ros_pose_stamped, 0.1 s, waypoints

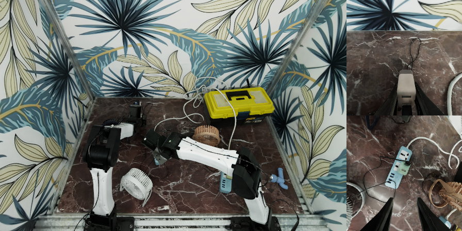R 288 81 128, 47 8 -88, 59 -77 25, 45. L 542 235 44, 75 -2 -66, 0 -100 2, 26. Camera -109 59 889, 62 -2 -78, -1 -100 2
right_pose: {position: {x: 0.2876, y: 0.0806, z: 0.1277}, orientation: {x: 0.910, y: 0.335, z: 0.241, w: 0.047}}
right_gripper: {position: 0.0448}
left_pose: {position: {x: 0.5420, y: 0.2346, z: 0.0441}, orientation: {x: 0.911, y: 0.003, z: 0.411, w: 0.010}}
left_gripper: {position: 0.0263}

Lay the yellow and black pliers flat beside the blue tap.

right_pose: {position: {x: 0.3205, y: 0.0995, z: 0.1321}, orientation: {x: 0.971, y: 0.147, z: 0.189, w: -0.010}}
right_gripper: {position: 0.0461}
left_pose: {position: {x: 0.5737, y: 0.2395, z: 0.0303}, orientation: {x: 0.857, y: -0.008, z: 0.515, w: 0.002}}
left_gripper: {position: 0.0000}
